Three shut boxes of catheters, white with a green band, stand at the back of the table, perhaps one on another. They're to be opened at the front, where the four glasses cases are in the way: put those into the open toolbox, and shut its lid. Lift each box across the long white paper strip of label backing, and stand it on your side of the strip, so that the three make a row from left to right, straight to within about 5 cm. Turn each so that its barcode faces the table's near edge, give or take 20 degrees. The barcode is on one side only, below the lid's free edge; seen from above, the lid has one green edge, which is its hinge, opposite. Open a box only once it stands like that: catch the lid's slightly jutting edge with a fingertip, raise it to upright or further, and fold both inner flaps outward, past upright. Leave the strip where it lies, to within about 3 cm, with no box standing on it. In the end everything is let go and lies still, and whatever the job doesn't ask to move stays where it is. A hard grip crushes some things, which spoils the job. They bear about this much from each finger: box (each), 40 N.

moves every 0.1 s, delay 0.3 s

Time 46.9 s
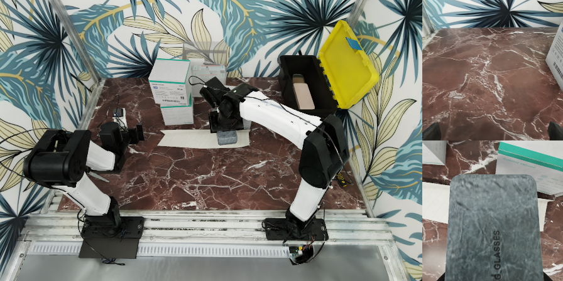C556 R516668382496592539599499513065 L415689398495535593600502504095

R561462548509494505500
R561465551510494505500
R562473552509494503500
R563481552509495502500
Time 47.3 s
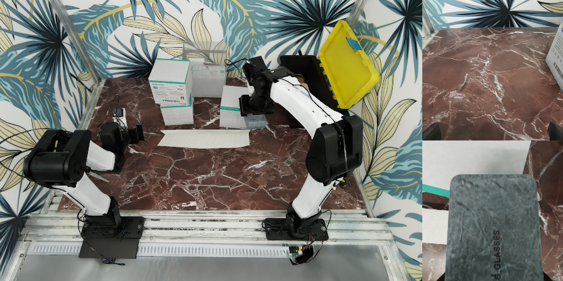C556 R538664394495592538600501510065 L415689398495535593600502504095

R563483552510495501500
R564483553511496501500
R565483556513496500500
R566487560515498499500
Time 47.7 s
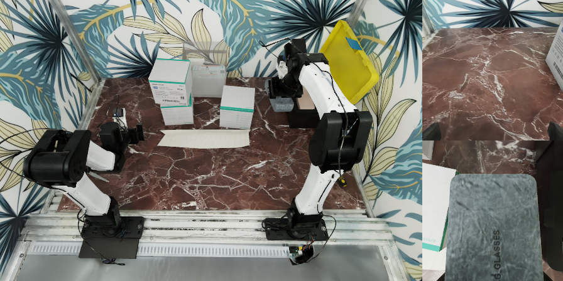C556 R564661410495590543600502507065 L415689398495535593600502504095

R567491562516500497500
R552506558515501497500
R537518554513502497500
R516528540510500499500
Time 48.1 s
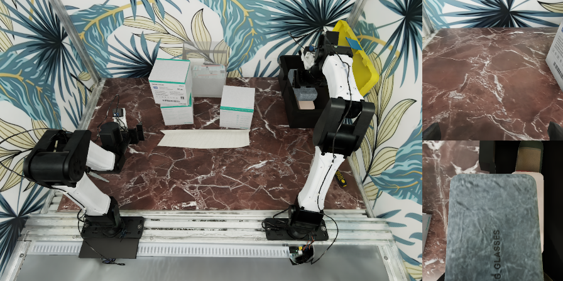C556 R589662426497587548600502504065 L415689398495535593600502504095

R502529535510499499500
R497521525509498499500
R495517520507498500500
R493509516505498500500
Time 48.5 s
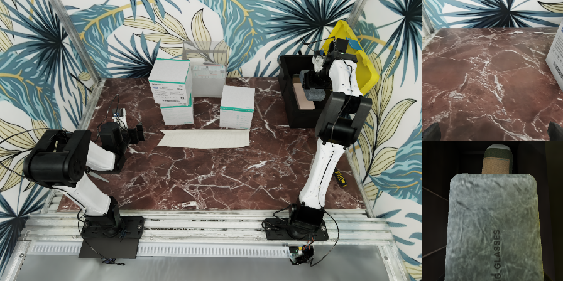C556 R603676437500586551600500499065 L415689398495535593600502504095

R492505512504498501500
R492499509503498501500
R495495509504499501500
R495493509504499501500
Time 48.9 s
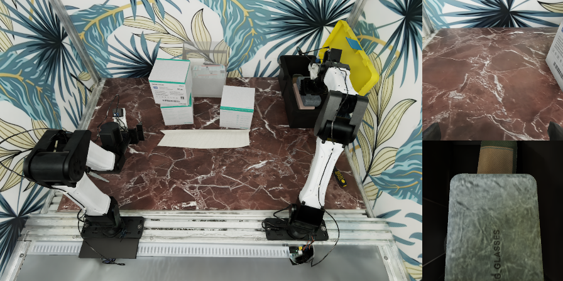C556 R603686439500586551600500500065 L415689398495535593600502504095

R495492509505499501500
R495492509505499500500
R495492509504499500500
R495492508504499500500
R496493507503499501500
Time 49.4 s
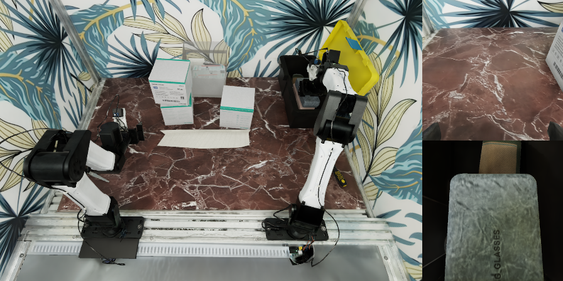C556 R602687439500586551600500500065 L415689398495535593600502504095

R498493506503499501500
R500494504
R501494503
R502495503
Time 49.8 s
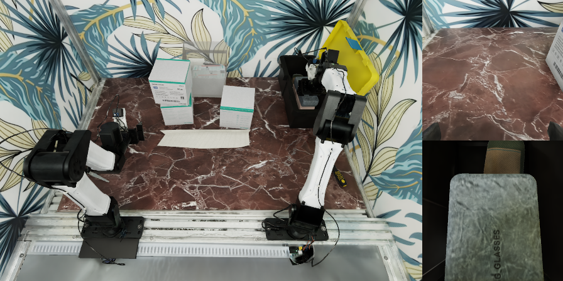C556 R601687440499585552600501502065 L415689398495535593600502504095

R502497502
R502498500
R501501499
R501502498
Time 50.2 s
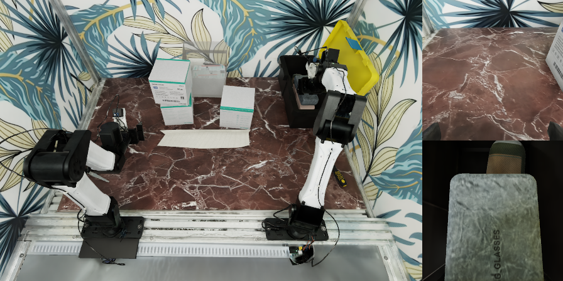C556 R601685441498584554600501502065 L415689398495535593600502504095

R501502498
R501502498
R501502498
R501502499
R500502499
R500502499
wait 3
R499501499499500500514
R499501499499500500510
R500501499499501500506
hold
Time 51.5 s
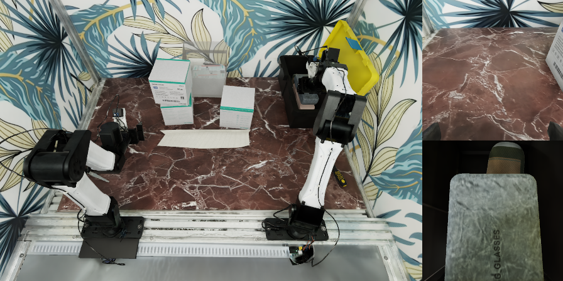C556 R601685441498584554600501502067 L415689398495535593600502504095

hold
hold
hold
R499495491497500500500
R498490484494500501500
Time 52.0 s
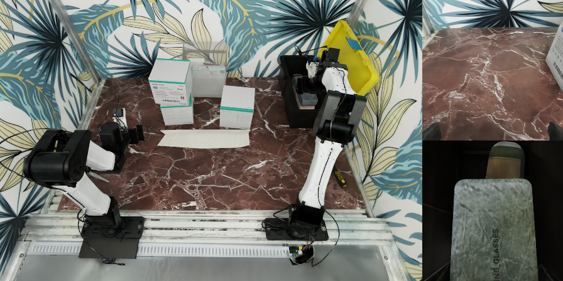C556 R601685441498584554600501502076 L415689398495535593600502504095

R499471486498501501500
R502450493504501500500
R504425491517505499500
R506403485528508499500
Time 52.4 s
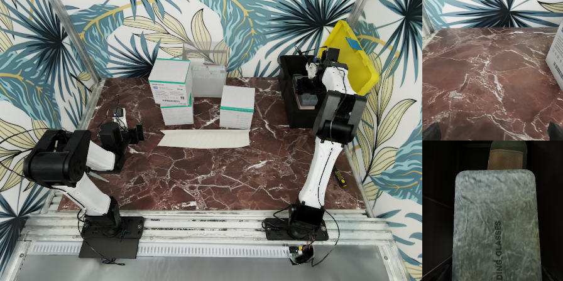C556 R600684439497587550600503502076 L415689398495535593600502504095

R508395462538511498500
R511394451546512497500
R515411439549510494500
R519422437551508491500
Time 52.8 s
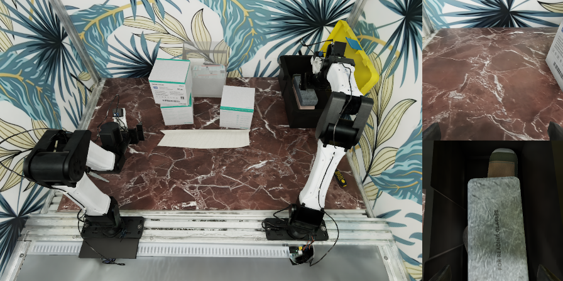C556 R601667432501579562600502495076 L415689398495535593600502504095

R529436441551506487505
R537443445550504483505
R546455460543504481500
R549467471536503481500
